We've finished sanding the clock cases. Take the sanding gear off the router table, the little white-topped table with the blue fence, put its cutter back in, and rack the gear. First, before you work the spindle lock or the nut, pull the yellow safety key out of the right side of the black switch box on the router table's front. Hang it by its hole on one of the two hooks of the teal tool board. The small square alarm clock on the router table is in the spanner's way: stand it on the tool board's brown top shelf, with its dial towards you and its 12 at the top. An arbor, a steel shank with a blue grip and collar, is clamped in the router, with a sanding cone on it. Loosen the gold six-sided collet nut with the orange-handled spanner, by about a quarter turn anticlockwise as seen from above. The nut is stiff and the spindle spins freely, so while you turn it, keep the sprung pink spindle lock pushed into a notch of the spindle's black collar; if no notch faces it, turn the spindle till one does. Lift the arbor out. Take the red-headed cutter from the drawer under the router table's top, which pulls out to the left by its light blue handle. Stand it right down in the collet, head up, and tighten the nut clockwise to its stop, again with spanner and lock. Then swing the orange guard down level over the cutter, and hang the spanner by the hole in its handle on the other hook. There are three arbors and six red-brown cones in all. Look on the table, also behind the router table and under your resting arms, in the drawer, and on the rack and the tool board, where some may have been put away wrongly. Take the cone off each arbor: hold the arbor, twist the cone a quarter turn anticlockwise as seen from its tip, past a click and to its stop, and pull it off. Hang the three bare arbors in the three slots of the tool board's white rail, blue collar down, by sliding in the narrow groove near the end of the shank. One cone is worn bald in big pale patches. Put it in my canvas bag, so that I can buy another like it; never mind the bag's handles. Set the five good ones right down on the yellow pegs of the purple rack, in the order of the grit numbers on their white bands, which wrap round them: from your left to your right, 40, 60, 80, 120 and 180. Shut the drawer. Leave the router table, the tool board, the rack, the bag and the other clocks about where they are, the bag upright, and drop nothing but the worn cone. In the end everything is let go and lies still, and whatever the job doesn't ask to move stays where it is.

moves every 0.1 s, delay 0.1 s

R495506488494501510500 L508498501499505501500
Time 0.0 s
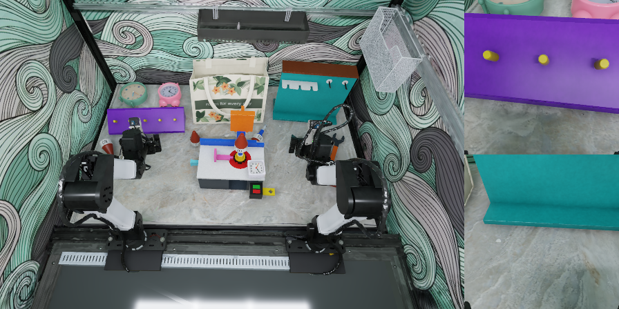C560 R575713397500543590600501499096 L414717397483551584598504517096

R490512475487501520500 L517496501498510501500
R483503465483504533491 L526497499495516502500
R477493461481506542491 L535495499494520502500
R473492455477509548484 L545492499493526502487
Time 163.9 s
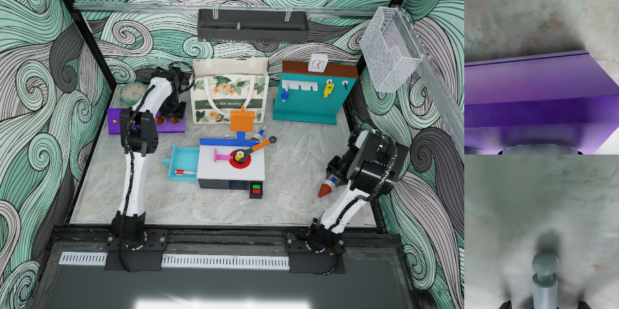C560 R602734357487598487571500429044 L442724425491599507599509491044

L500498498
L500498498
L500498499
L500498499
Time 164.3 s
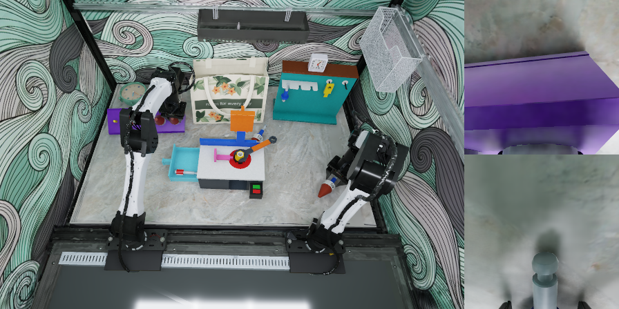C560 R602734357487598487571500429044 L442724425491599508599509491044

L500498498
L500498498
L500498499
L500498499
L500498499
L500498499
L499498499
L500498499
L500498500
hold
L500498500
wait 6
R500500500500500500460 L500499500500500500514
R500500500500500500460 L500499500500500500514
R500500500500500500478 L500499500500500500513
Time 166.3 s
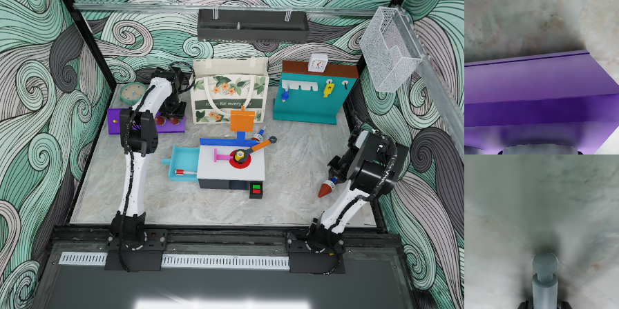C560 R602734357487598487571500429019 L441724425491599508599510491050

R500500500500500500485
R500500500500500500485
R500500500500500500485
L500483491499499499500
L499465483499498500500
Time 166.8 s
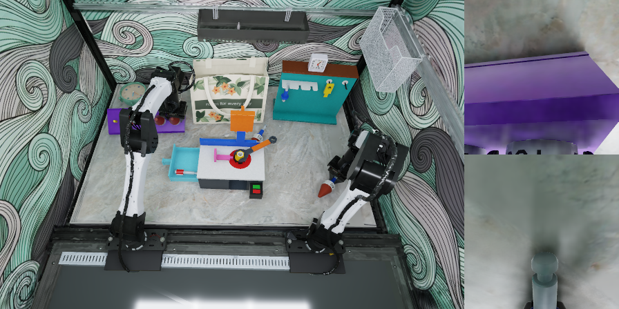C560 R602734357487598487571500429016 L441723425491599508599510491056

L500453479
L501446480501497499500
L502454485502497499500
L502467487501497499500
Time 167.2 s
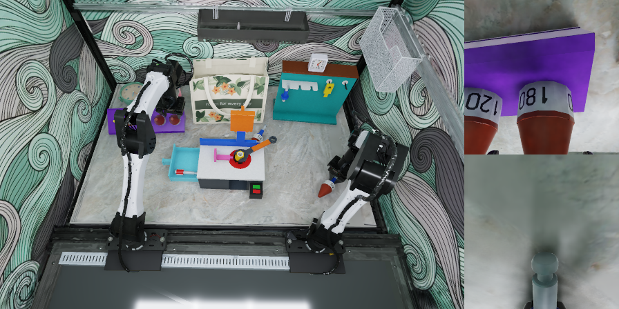C560 R602734357487598487571500429015 L442710421491599509599510491056

L502493492498499500500
L502512498496500500500
L502515501497500500500
L502515502
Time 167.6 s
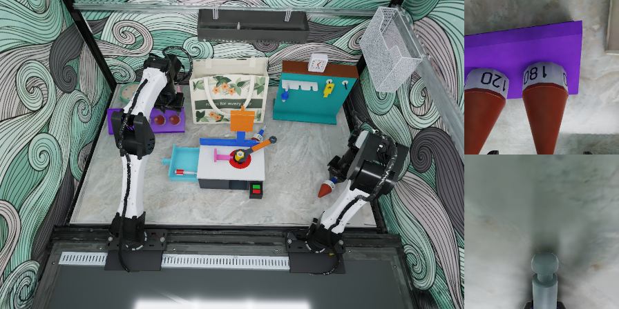C560 R602734357487598487571500429015 L442704419491599510599510492056

L502515502497500500500
L502515502497500500500
L502515502497500500500
L501517500496500500500
L501517500496500500500
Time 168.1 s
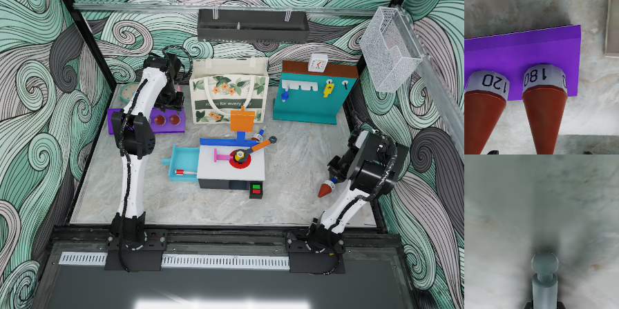C560 R602734357487598487571500429015 L442704419491599511599510492056

L501511500
L501505500
hold
L501498500
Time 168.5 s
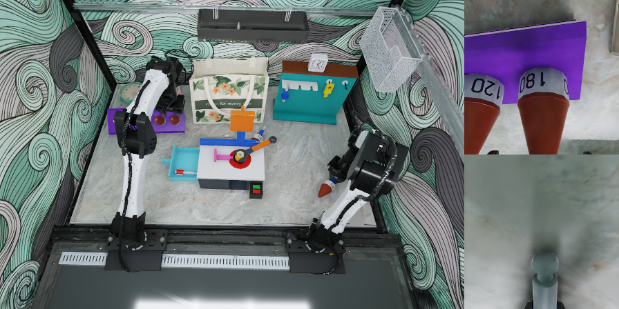C560 R602734357487598487571500429015 L442708419491599507599510491056

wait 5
R499485499 L504483492502503497500
R498469498501501500490 L507468483503507495500
R493457502505505501490 L515450474505514492500
R487449505509509503490 L522431470510521489500
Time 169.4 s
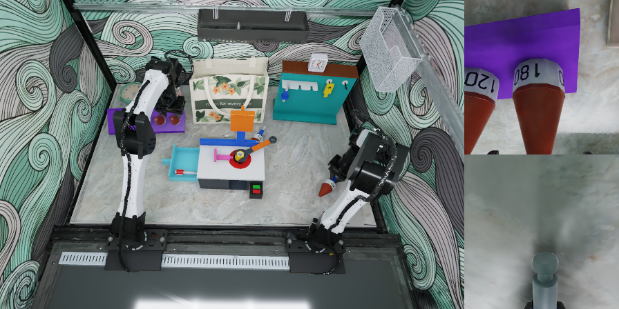C560 R603731357487598487571500429015 L443707417493600506599507488056

R474440512516515506490 L530422466514531490500
R461435517521520509490 L534424461515538492500
R448431524525519514490 L537431460518545496506
R441430529527518517490 L538437461519549499506
